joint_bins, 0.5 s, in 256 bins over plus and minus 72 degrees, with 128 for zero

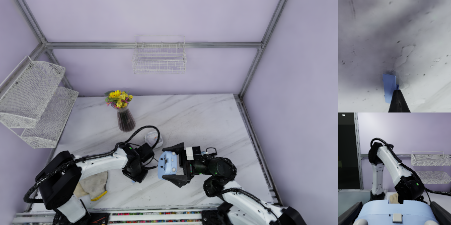R joints 33 53 17 64 -54 23, 132 -50 303, -1 96 26, 100 1 0, 89. L joints -49 97 58 -51 0 -18, 180 91 19, -1 0 -100, -51 -86 0, 1. Camera -119 -52 889, 63 -2 -78, -2 -100 1

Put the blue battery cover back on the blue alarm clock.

128 128 128 128 128 128 133 136 107 144 106 152 121 0
